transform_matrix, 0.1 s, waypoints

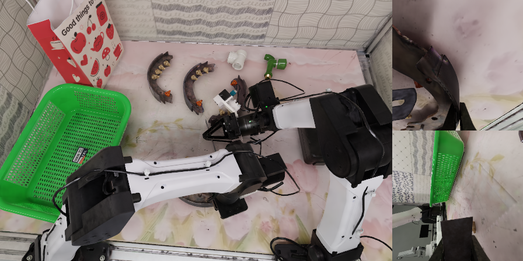R 310 -46 64, -16 95 -26, 26 -21 -94, 26. L 134 -73 37, -4 11 -99, -94 -35 0, 5. Camera -3 -23 711, 45 2 -89, 1 -100 -2
right matrix: 0.952 0.262 -0.160 0.310 0.219 -0.214 0.952 -0.046 0.215 -0.941 -0.261 0.064; gripper: 0.026
left matrix: 0.352 -0.935 -0.043 0.134 -0.928 -0.354 0.112 -0.073 -0.120 0.000 -0.993 0.037; gripper: 0.005

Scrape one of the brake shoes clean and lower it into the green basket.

right matrix: 0.961 0.272 -0.043 0.336 0.116 -0.257 0.959 -0.040 0.250 -0.927 -0.279 0.093; gripper: 0.000
left matrix: 0.330 -0.943 -0.051 0.129 -0.932 -0.334 0.143 -0.065 -0.152 0.000 -0.988 0.032; gripper: 0.000
